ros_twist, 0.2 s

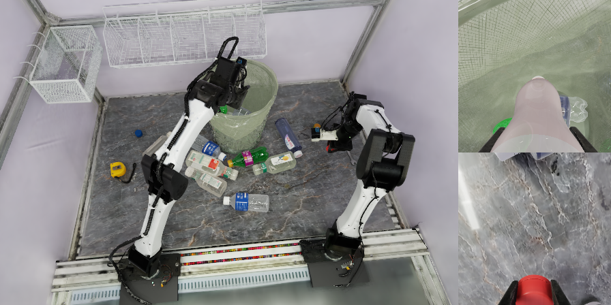R 362 -386 55, 3 19 -98, 98 -20 -1, 30. L 503 -25 252, 65 -28 -70, -52 -84 -14, 51. Camera -110 32 940, 48 -2 -87, -9 -100 -2

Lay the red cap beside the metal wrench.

right_twist: {linear: {x: -0.002, y: 0.001, z: -0.066}, angular: {x: 0.00, y: -0.01, z: 0.00}}
right_gripper: {position: 0.000}
left_twist: {linear: {x: 0.002, y: 0.009, z: -0.053}, angular: {x: 0.29, y: -0.01, z: 0.02}}
left_gripper: {position: 0.011}
